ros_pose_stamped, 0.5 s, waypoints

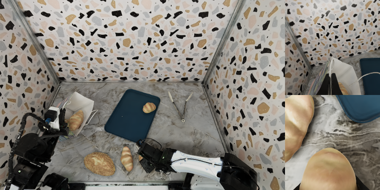R 136 -102 33, 31 28 -91, 65 -76 -1, 57. L 238 265 335, 100 -8 4, -6 -96 -27, 3. Camera -137 -64 879, 65 -2 -76, -1 -100 1
right_pose: {position: {x: 0.1357, y: -0.1021, z: 0.0326}, orientation: {x: -0.916, y: -0.337, z: -0.200, w: 0.080}}
right_gripper: {position: 0.0567}
left_pose: {position: {x: 0.2382, y: 0.2651, z: 0.3353}, orientation: {x: -0.681, y: 0.121, z: -0.719, w: 0.069}}
left_gripper: {position: 0.0032}

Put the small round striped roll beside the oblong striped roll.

right_pose: {position: {x: 0.1386, y: -0.1008, z: 0.0228}, orientation: {x: -0.918, y: -0.329, z: -0.207, w: 0.080}}
right_gripper: {position: 0.0807}
left_pose: {position: {x: 0.2382, y: 0.2653, z: 0.3353}, orientation: {x: -0.681, y: 0.120, z: -0.719, w: 0.069}}
left_gripper: {position: 0.0000}
